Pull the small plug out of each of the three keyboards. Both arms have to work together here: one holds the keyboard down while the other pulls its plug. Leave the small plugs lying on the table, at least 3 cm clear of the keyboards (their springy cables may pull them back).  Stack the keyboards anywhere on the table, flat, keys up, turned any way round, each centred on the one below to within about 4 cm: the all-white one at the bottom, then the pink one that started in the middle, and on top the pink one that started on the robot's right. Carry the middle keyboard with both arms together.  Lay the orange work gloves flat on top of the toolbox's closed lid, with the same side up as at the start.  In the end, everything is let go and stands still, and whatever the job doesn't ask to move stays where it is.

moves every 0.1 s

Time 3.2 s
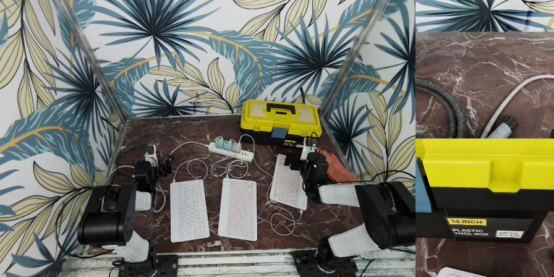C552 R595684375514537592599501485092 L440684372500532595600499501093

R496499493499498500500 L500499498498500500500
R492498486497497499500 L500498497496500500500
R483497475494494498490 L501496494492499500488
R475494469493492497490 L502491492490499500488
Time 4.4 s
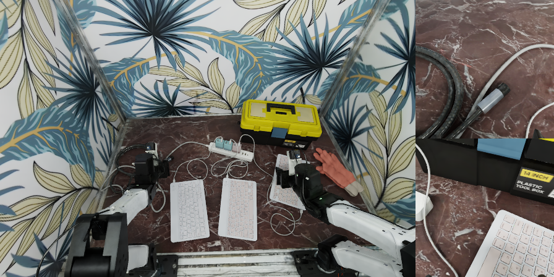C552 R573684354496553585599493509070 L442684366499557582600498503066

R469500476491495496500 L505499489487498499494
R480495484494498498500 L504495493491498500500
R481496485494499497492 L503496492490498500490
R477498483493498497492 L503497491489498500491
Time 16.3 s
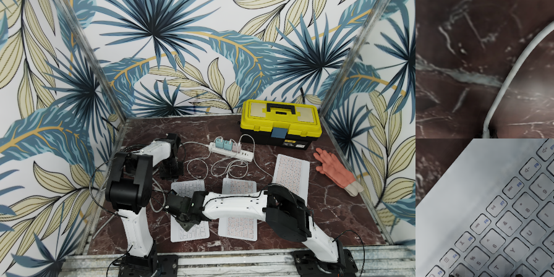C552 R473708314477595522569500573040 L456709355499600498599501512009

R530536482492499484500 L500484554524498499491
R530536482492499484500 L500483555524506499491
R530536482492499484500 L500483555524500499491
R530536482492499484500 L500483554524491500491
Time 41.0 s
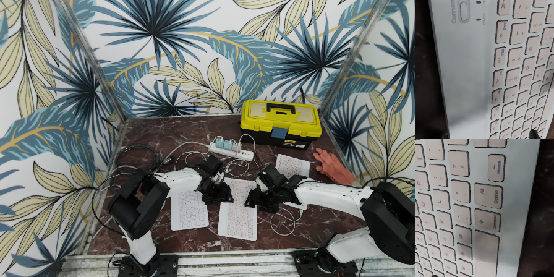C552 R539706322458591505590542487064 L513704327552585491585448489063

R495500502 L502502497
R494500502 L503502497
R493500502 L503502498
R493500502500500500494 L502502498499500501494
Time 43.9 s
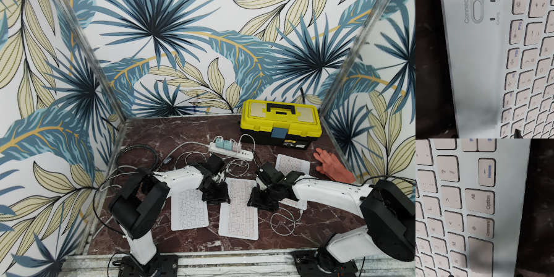C552 R539704322463593503592537486041 L511703326546588489588453491041

R471475510506496509500 L498464507504500491500
R467478512506496508500 L493467507505500491500
R464482512505496508500 L490471506505500490500
R461485512504496508500 L487475505505500490500
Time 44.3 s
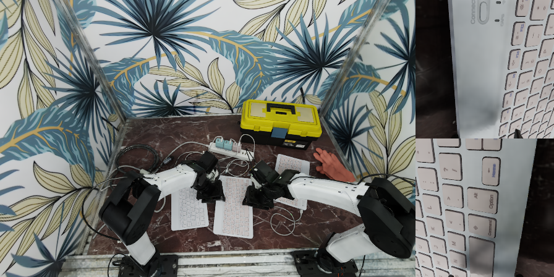C552 R533703323462593503592538489041 L505700327547588491588453495041

R459485512504496508500 L486477505505500490500
R458484514504496508500 L485480505505500491500
R457484515505496509500 L484482505505500492500
R458484515505496509500 L484483504505501492500
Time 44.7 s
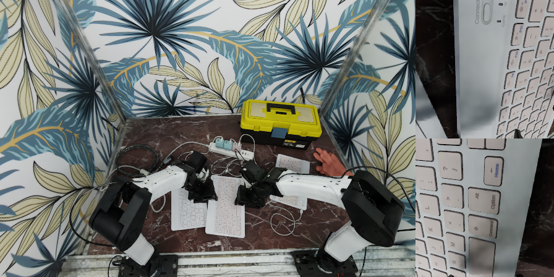C552 R525703324463593500592537492041 L497699328548588493588452499041

R458484514505496509500 L484483503505501492500
R458483514505496508500 L483484503505501492500
R458483513505496508500 L482485503505501493500
R459483513505496508500 L483485503505501493500
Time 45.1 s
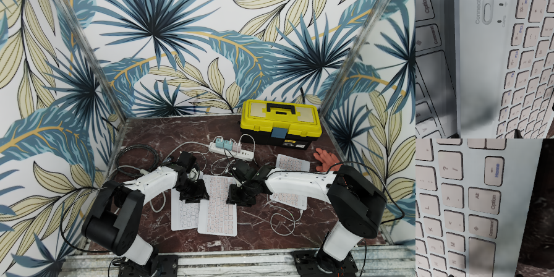C552 R517704326462593499593538496041 L489700328548588495588452502041

R460483511504496508500 L483485502504501493500
R460483511504496508500 L483486501504501493500
R460484510504496507500 L483486500504500493500
R460484510503496507500 L483487499504501493500
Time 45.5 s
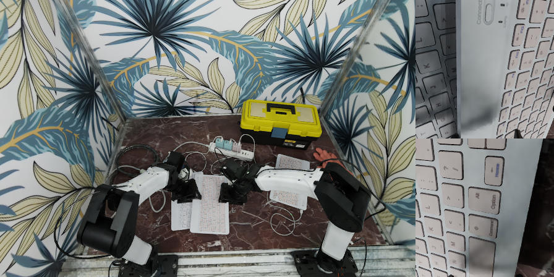C552 R509704327462592499592538499041 L481700329548588498588452505041

R460484509503495507500 L482487499504501493500
R460484509503495507500 L483487499504501493500
R460485508503495507500 L483488498503501493500
R460486507503495507500 L483489497503501493500
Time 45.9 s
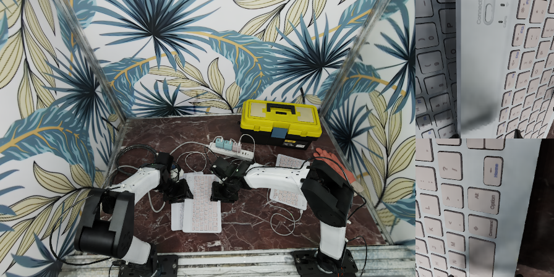C552 R501704329462592498592538502041 L472700330548588500587452508041

R460486507503495507500 L483490497503501493500
R461486507503495507500 L485493496503501493500
R462486507502495507500 L486494496503501493500
R464486506502496507500 L489496496503502493500
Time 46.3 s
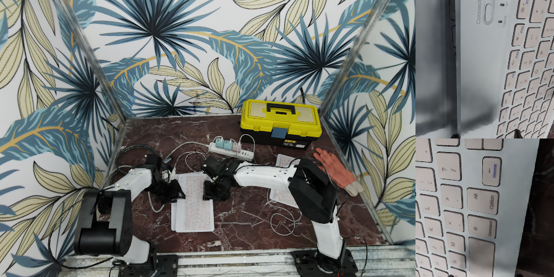C552 R493705331462592497592538505041 L465701330548588503587452510041

R465486506502495508500 L491497496502502493500
R469486504502496508500 L495499496501502493500
R471486503502496508500 L498501496501502492500
R474486502502496508500 L502501496501503492500
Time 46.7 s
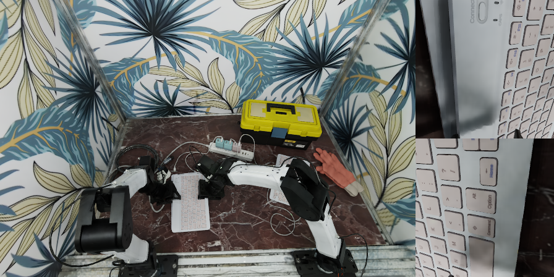C552 R488706332461592496592539506041 L460704330549587503587451511041

R475486502502496508500 L504499497502503492500
R477487503502496508500 L506498498502502493500
R477489503503496508500 L507498497501502493500
R483494502502497506500 L505501495500502495500
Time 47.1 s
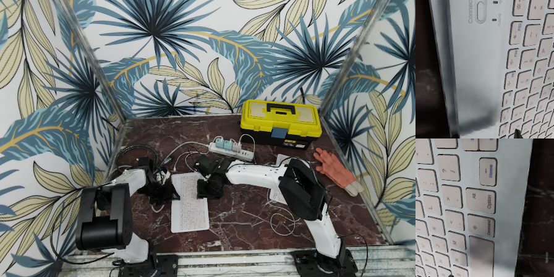C552 R488706332462592496592538506041 L459704330549587504586450510041

R489500502502497504500 L502503495499501497500
R498504501501498500523 L497504494499501499523
R507507501500499497523 L492505494499501501523
R515503501500500495513 L486502494499501504514
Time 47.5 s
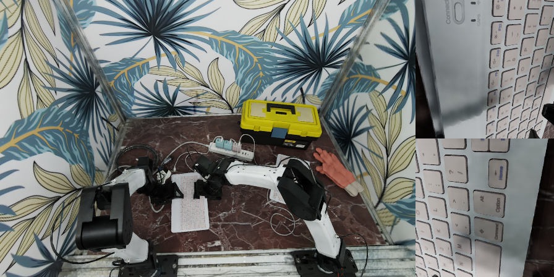C552 R486706332461592496592539507063 L461703331555584504583445509063

R522497501499500493500 L478501493498501509500
R522480502499500494500 L477485493498501508500
R521462502500500496500 L477468495499500508500
R517462503 L484468496499501505500
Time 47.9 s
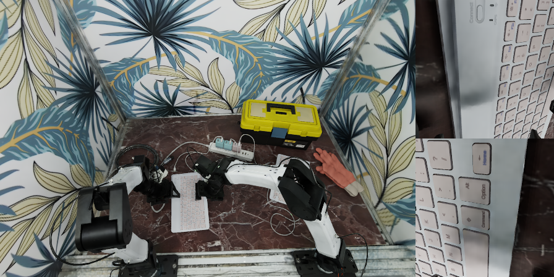C552 R489706331465593493593536507063 L458701331552585503585448510064

R513464506 L489476494500501504500
R512474506 L491489490498501504500
R512484505 L492495489498501504500
R512486505 L491495493499501504500
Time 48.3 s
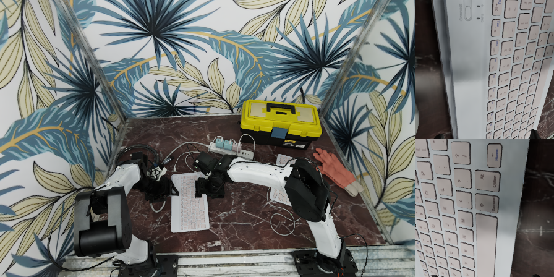C552 R489700331464593494593536507063 L457696331551586503585449510064

R511486506 L491495494500500504500
R509486506 L493495496501500503500
R505488504 L495495499
R502493502 L498497500
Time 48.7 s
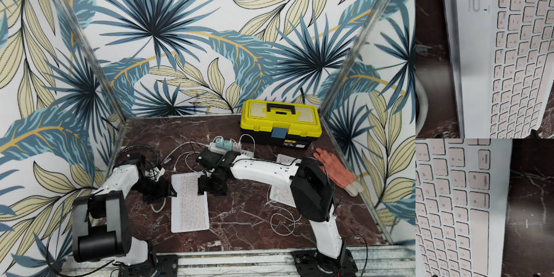C552 R492697332464593495593536507063 L455695329549587503587451509064

hold
R500502500
R499502500 L500499502
R499502500 L500499502
R499502500
R499503500
R499503500
R499503500
R499503500
R500503500
R505500500 L506496502501502500500
R511497500499501499500 L513491502503503501500
